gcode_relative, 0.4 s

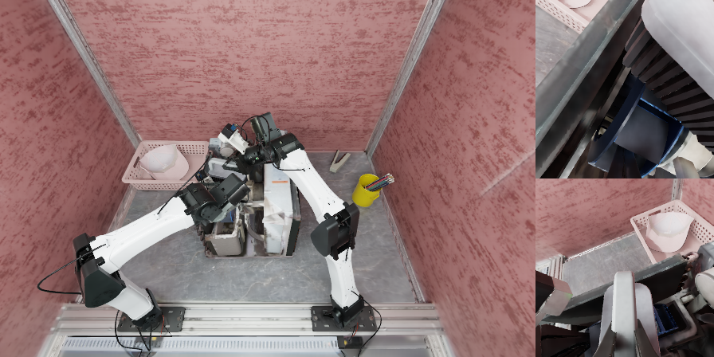R 385 64 314, 11 85 -52, 93 -27 -24, 15. L 302 82 228, 64 10 -76, 46 -85 27, 0. Camera -121 -68 885, 62 0 -79, 0 -100 0

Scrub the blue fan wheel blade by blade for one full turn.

T1 G91 G1 X-2.5 Y-0.4 Z-2.2 A0.3 B0.4 C-0.1 S0.0
